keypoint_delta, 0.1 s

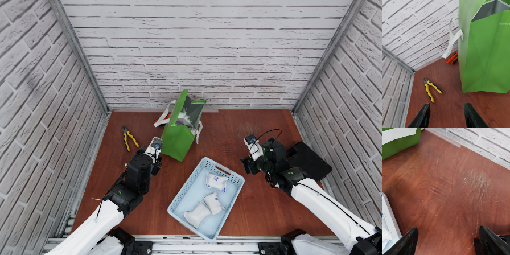R 254 721 433, -21 64 74, 88 -21 43, 73. L -160 656 416, -1 33 94, 88 45 -15, 41. Camera 886, 0 78 63, 100 -1 0

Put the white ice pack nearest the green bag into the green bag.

R451493493525549431486542468 L546464502468509499497495499
